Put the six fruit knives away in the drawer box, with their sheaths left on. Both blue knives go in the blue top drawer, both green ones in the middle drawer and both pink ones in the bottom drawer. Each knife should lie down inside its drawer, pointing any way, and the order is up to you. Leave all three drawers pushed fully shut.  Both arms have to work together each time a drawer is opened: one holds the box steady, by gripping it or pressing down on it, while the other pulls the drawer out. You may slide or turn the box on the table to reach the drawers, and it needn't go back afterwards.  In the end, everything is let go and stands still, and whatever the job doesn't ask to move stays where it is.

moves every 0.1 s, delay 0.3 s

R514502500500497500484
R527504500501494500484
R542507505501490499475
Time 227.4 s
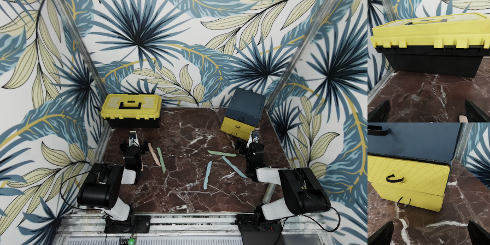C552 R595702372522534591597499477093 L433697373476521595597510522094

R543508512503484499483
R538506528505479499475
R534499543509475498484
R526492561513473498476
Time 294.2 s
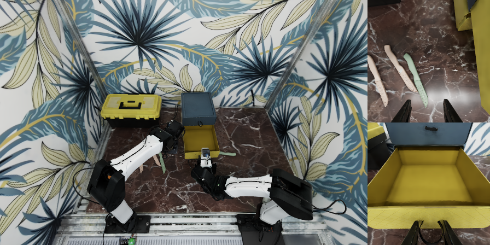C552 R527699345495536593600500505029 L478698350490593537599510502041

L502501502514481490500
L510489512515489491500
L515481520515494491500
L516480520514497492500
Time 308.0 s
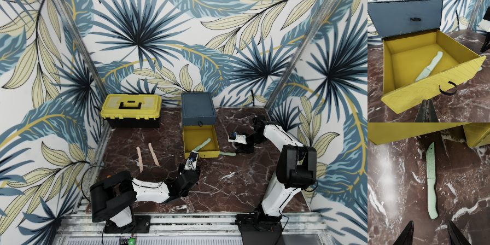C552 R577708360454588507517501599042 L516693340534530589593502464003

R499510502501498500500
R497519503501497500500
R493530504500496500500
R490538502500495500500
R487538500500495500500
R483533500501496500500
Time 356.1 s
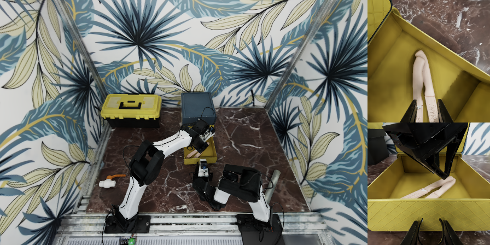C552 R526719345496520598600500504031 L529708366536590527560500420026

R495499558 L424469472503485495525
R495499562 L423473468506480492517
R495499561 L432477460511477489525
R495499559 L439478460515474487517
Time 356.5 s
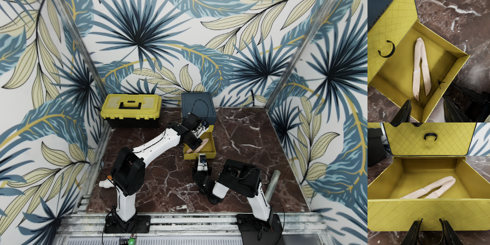C552 R525719358496521598600500504031 L513689360537587533566501425049

R496499551 L445482459517472486525
R497499546 L450484460519471487517
R499499535 L460490465517474489511
R499499528 L465495470515477492500
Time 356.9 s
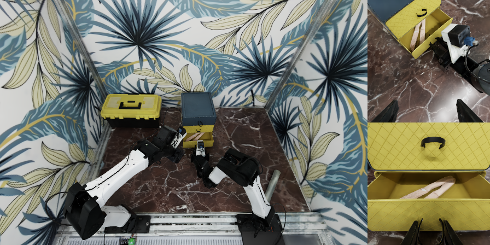C552 R524719377496521598600500504031 L490679342538576553581501441082

R500499518 L475502489508481496500
R500499513 L483508501503486500500
R501499508 L490512509499489502500
R501499507 L494516508498493504500
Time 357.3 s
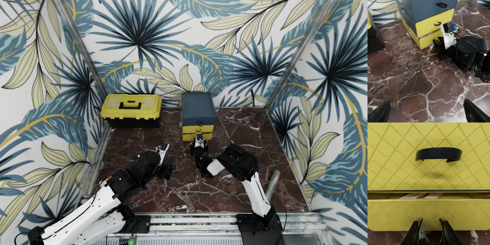C552 R524719386496522597600500504031 L481672327538558572589498454092

R501499506 L495515506498495504500
R501499507 L496515505498496503500
R501499506 L498511504498497502500
R501499506 L499505503
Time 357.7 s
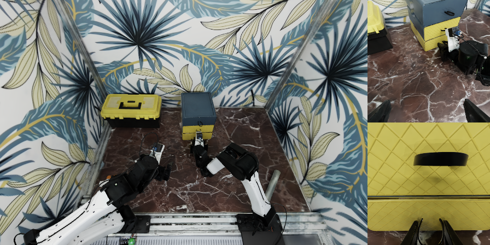C552 R524719387496522597600499504031 L479672329533557575592499460092

R500499504 L500499503
R501499503 L500498502
R500499502 L500498501
R500499502
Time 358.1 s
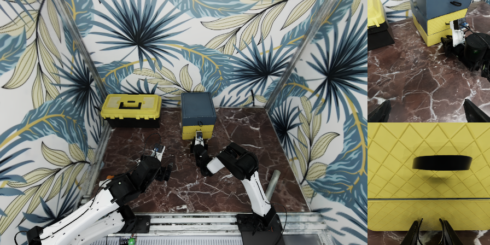C552 R524719388496522597600500505031 L478676329530560574593500463092

R500499502
R500499502
R500499502501500500516
R500499502501500500516
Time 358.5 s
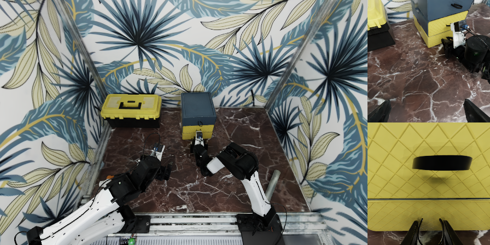C552 R524719388496522597600500505031 L478675330530559575593500463092

R502497502501501501525
R505486504504505502515
R506481500505505503508
R506480495505505503500
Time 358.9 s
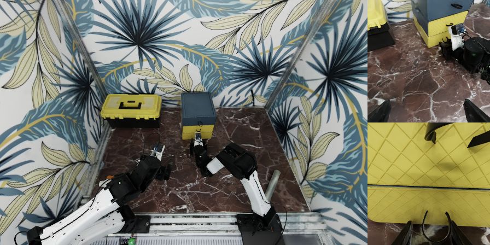C552 R522723387491526596599497510052 L478675330530559575593500463092

R506478484505505503500
R505476473505504504500
R511466463502503504516
R518458460499503504516
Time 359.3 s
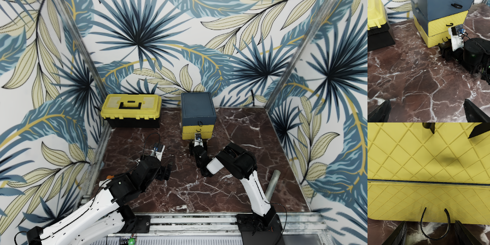C552 R523724386493527596600496508060 L478675330530559575593500463092

R532449458495503504525
R539448457491503503517
R546454451487501501510
R549462447484499499500
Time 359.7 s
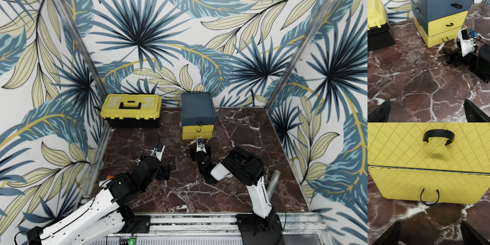C552 R527715373492529595599496510083 L478675330530559575593500463092

R553471443483497497500
R557477442482496495500
R559484443482495493500
R560488444481495492500
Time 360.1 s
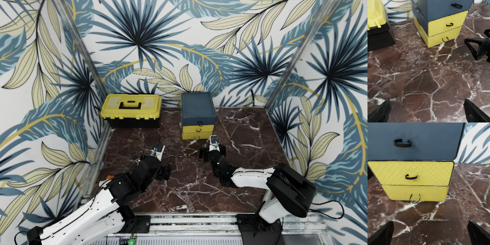C552 R540693358488535593599503511093 L478675330530559575593500463092

R555493446481495491500
R549493448481495491500
R539491455484495492500
R533493460486496493500
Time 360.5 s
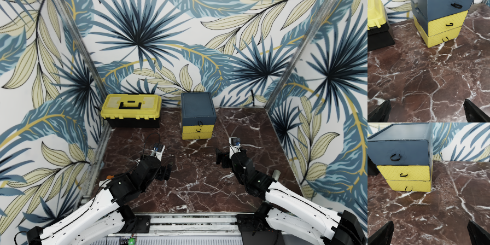C552 R558680343485544588599504515093 L478675330530559575593500463092

R521501472490496494500
R511507482492497495500
R505506490495498497500
R503500495
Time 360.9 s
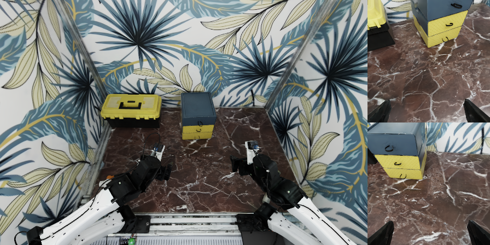C552 R569674332484554583598502517093 L478675330530559575593500463092

R502495498
R502493500
R502493500503501501500
R502494500
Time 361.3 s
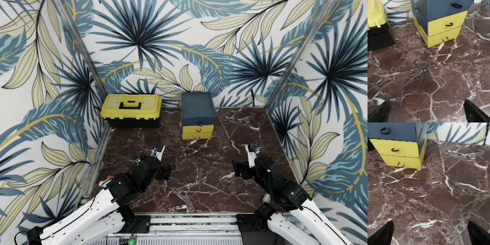C552 R570678330484559579598500520093 L478675330530559575593500463092

R501496500
R501498501
R502499501
R501499501
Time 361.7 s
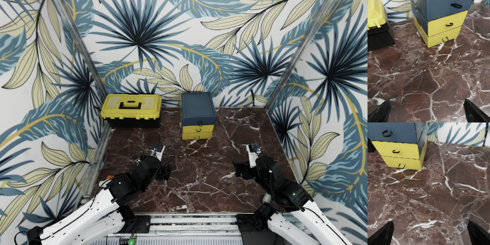C552 R570676329483558580598501520093 L478675330530559575593500463092

hold
hold
hold
hold
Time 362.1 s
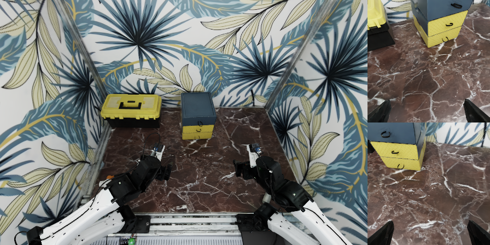C552 R571676330485558580598500519093 L478675330530559575593500463092

hold
hold
hold
hold
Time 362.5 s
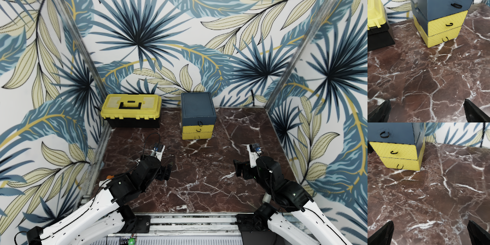C552 R571676330485557581598500518093 L478675330530559575593500463092

hold
hold
hold
hold
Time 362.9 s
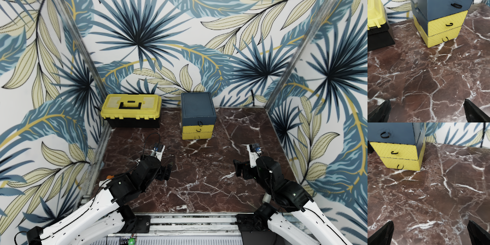C552 R571676330485557581598500518093 L478675330530559575593500463092

hold
hold
hold
hold
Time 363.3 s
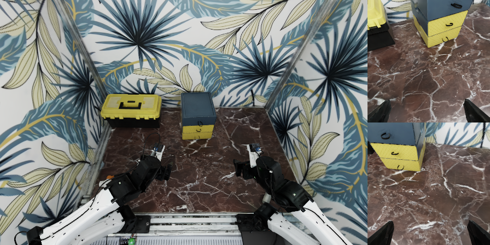C552 R571676330485557581598500518093 L478675330530559575593500463092

done
